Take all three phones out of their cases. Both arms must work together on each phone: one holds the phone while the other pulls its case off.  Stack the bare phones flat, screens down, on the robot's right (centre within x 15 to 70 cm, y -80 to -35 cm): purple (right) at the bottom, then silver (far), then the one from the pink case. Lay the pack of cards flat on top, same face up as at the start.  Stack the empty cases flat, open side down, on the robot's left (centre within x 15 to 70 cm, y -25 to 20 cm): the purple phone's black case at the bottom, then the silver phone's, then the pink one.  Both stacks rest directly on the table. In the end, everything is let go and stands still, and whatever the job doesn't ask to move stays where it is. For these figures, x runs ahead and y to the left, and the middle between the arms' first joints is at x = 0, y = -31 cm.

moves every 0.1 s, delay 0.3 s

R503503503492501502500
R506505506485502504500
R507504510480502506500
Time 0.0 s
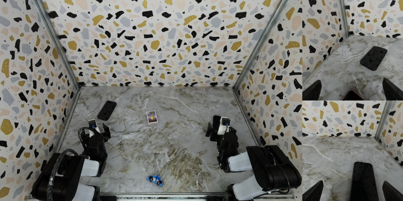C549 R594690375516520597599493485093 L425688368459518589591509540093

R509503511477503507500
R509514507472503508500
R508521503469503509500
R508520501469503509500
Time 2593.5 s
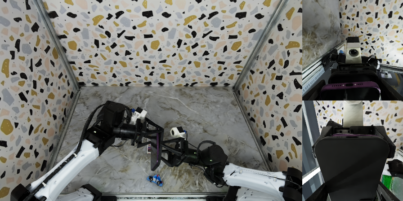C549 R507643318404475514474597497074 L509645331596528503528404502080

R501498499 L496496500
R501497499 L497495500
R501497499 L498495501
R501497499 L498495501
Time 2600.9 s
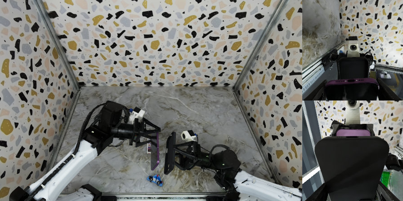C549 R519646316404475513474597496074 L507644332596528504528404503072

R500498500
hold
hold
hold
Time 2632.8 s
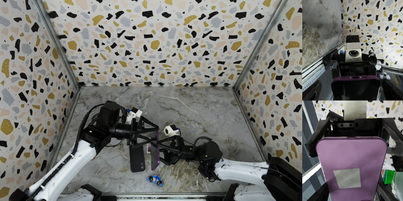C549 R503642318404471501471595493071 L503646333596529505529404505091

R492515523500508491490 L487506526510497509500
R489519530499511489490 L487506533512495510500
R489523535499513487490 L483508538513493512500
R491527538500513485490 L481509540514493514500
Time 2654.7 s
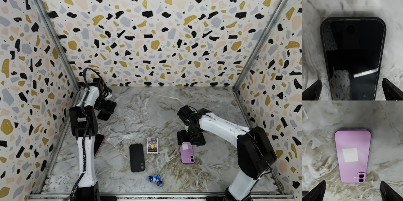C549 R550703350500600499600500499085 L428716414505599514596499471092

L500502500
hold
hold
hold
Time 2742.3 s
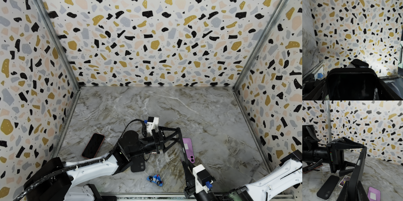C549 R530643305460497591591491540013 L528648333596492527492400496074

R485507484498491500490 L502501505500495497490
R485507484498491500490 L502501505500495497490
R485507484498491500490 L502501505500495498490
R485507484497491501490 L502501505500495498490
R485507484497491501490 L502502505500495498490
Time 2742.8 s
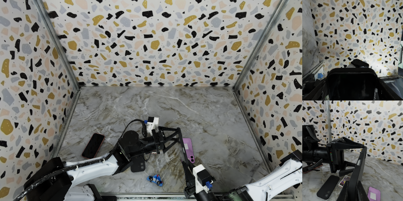C549 R530643305460497591591491540013 L528648333596492528492400496074

R485507484497491501490 L502502505500495498490
R485507484497491501490 L499501504500494498490
R485507484497491501490 L497501503500494498490
R485507484497491501490 L495501502500493498490
R485507485497491501490 L493501501500493498490
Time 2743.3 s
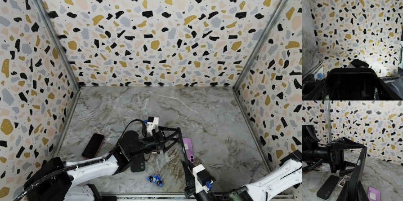C549 R530643305460497591591491540013 L528648333596491528492400496074

R486506485497492501490 L492501501500493498490
R487505487498492501490 L492501501500493498490
R488505488498492500490 L491500502500493498490
R488504489498493500490 L491500502501493498490
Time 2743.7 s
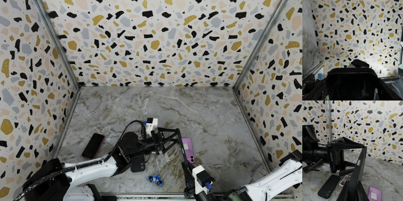C549 R529644304459497591591491541013 L527648332595492529492400496074

R489504490498493500490 L490501502501493498490
R490504492498494500490 L490501501501493498490
R492504493498494500490 L491501502500492498490
R493504495498495500490 L491502502500492498490
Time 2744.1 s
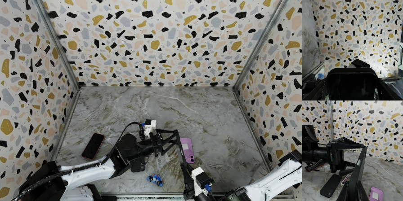C549 R528644303457497590590491543013 L526649331595492531493400496074

R494505496498495500490 L490502503500492498490
R495505497498496500490 L490503504500492499490
R495505498498496500490 L491502504500493499490
R496504499498497500490 L493502505501494498490
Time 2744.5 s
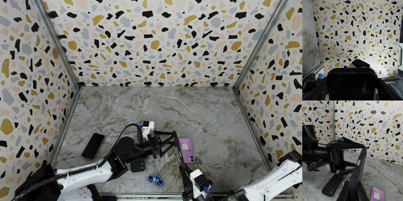C549 R527644301456497590589491544013 L524649329594491532492400496074

R496504499498497499490 L494501505501495498490
R496503499499497499490 L495501505501495498490
R496503499499497499490 L495500505501495498490
R497502499499497499490 L495499505501495498490
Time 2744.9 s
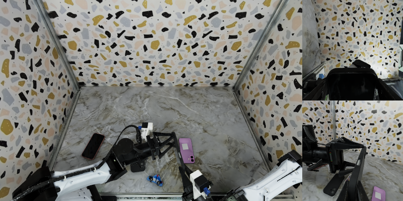C549 R527645301455497589589492545013 L523649329594492534493400496074

R497501500 L495499505501495498490
R497501500 L495499505501496498490
R497501500 L496499505501496498490
R497500499 L497498505501497499490
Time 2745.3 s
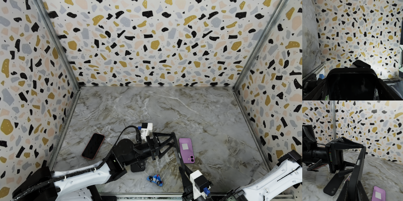C549 R527645301455497589589492545013 L523650329593492535493400496074

R498500499 L498497505501497499490
R498499499 L498497504
R498500499 L498498504
R498500499 L499498504
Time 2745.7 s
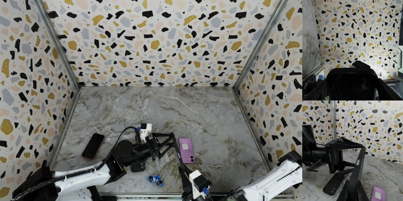C549 R526645301454498589589491545013 L522650329593491536492400496074

R498500499 L499498503
R498500498 L499498503
R498500498 L499498503
R498500498 L499498503
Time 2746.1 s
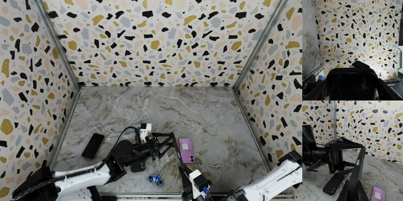C549 R526645301454498589589491545013 L522650329593491536492400496074

R498500498 L499498503
R498501498 L499498503
R498501498 L499498503
R498501498 L499498503
R498501498 L499499503
R498501498 L499498503
R498501498 L497498502
R498501498 L495497500
R498501498 L494498499501497500490
R498500498 L493498498501497500490
L492498498501497500490
L493498497
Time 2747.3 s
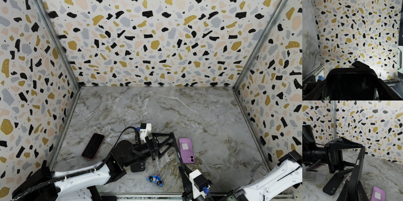C549 R526645301454498589588490546013 L522650329593491537492400496074

L492498496501497500490
L493498495
L492499494
R502499501 L492499493500499500490
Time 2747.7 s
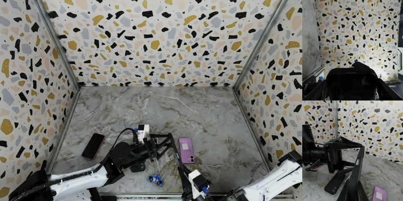C549 R526646301452499588588491547012 L520650328591491539492400496074

R502499501 L491500492500499500490
R503499501 L492500492499499500490
R503498502 L492501492499499500490
R504498503 L493501492499499499490
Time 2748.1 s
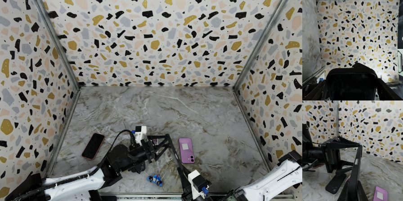C549 R525646300451499587587491549011 L517650327590491543492400495074

R504498503 L493502492499499499490
R504498503 L493502491499499499490
R504498503 L495502492
R504498503 L497502494
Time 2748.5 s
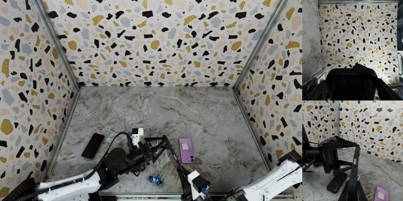C549 R525646300450499587587491549010 L515651326588491546492400495074

R504498502 L500501495
R504498502 L500501495499503500490
R503498502 L500501495499503500490
R503499502 L500501495499503500490
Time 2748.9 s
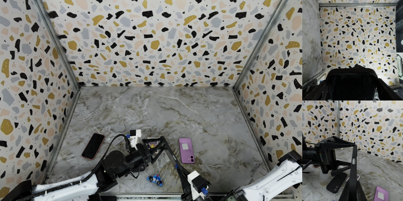C549 R525646300450499587586491550009 L513651325587490548492400495074

R503499502 L500501495499503500490
R503499502 L501501495499503500490
R503499502 L501501496
R503499502 L502501496
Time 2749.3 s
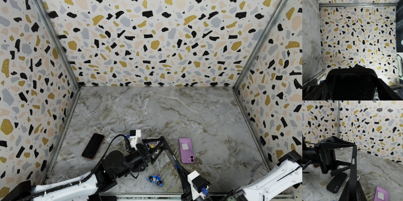C549 R525646300450499587586491549009 L513651325587491548492400495074

R503499502 L502501496
R503499502 L502501496
R503499502 L502500496
R503499502 L502500497
R503498502 L502500497
R503498502 L502500497
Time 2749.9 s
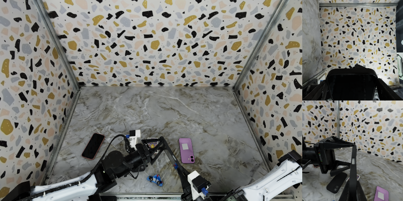C549 R525646300450499587586491550009 L512651325587491548492400495074

R503498502 L502500498
R503498502 L501500498
R503498502 L501500498
R503498502 L501500498
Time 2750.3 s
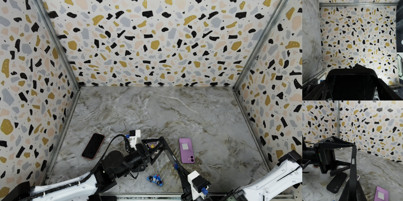C549 R525646300450499587586491549009 L512651325587491548492400495074

R503498502 L501500498
R503498502 L501500498
R503498502 L501500498
R503499502 L501500498
R503498502 L501500498
R503499502500502500517 L501500498
R503499502500502500517 L501500498
R502499501501502499513 L501500498
R499501500503501494500
R499501500504501493500
R499501500504501493500
R499502500503501494500
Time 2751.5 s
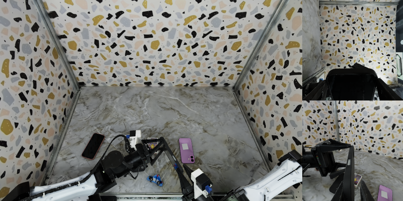C549 R526645300451499587587499549024 L513651324588491547491400496074

R499502500502500496500
R499501500502500497500
hold
hold
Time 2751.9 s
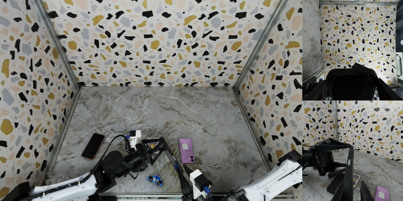C549 R526645300452499588588494548024 L513651324588491547491400497074

hold
hold
R500502500
R500503500
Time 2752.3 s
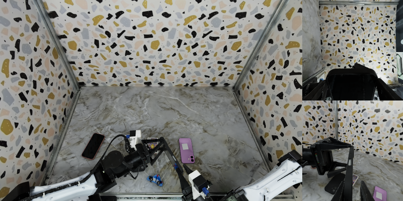C549 R526645300452499588588491547024 L513651324588491547492400496074

R501505500
R500504500
hold
hold
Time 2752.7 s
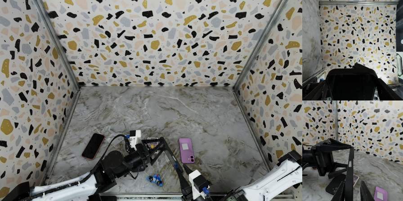C549 R525645300452498588588492547024 L513651324588491547492400495074

hold
hold
hold
hold
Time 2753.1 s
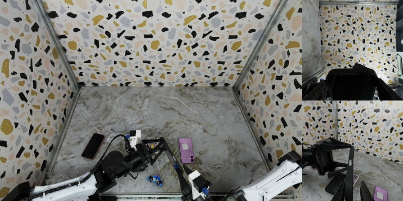C549 R525646300453498588588492547024 L513651324588491547492400496074

hold
L503499500
L506499499
L507499499
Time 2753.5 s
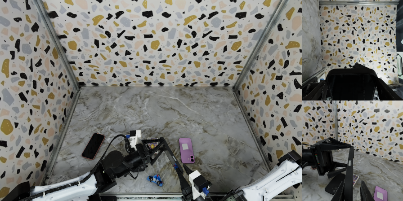C549 R526645300453498588588492547024 L513651324588491547492400496074

L504495499
L501491500
L500490500502500497490
L500490500502500497490
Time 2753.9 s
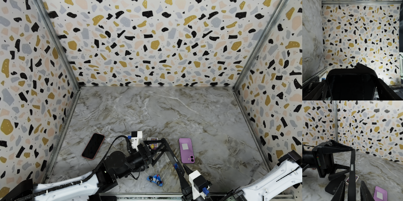C549 R526646300453498588588492547024 L514653324588493547494400497074

L501490500502500497490
L501493500
L501494500
L501495500
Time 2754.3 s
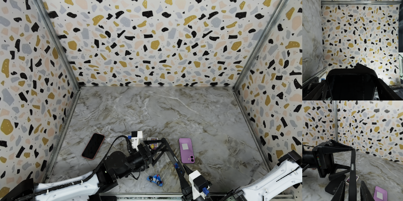C549 R526646300453498588588492547024 L514653324588492547493400496074

L501496499
L501496499
L501496500
L500496501
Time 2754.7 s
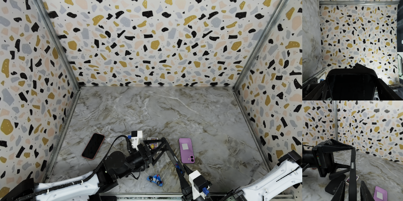C549 R526646300453498588588492547024 L514652324588491547492400496074

L500497501
L500497501
hold
hold
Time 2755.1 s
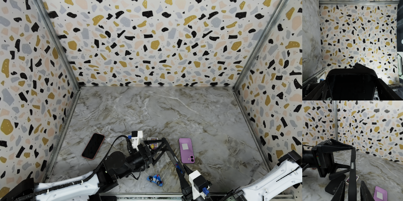C549 R526646300453498588588492547024 L514652324588491547492400495074

hold
hold
hold
R499500499499499500476
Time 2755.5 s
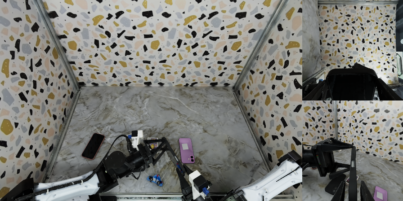C549 R526646300453498588588492547024 L515651324588490547491401495074

R499500499499499500476
R499500499499499500492
R499499499499499501493
R498498499499499501493
R498497499499499500493 L499498499
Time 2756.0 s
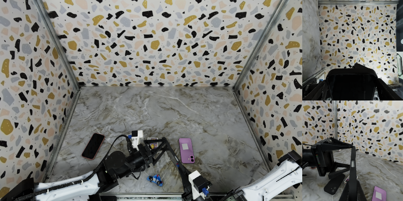C549 R526646300453498588588490547008 L515651324588490547492400495074

R498497499 L499498499
R498497499 L499498499
R498498499
R498499499
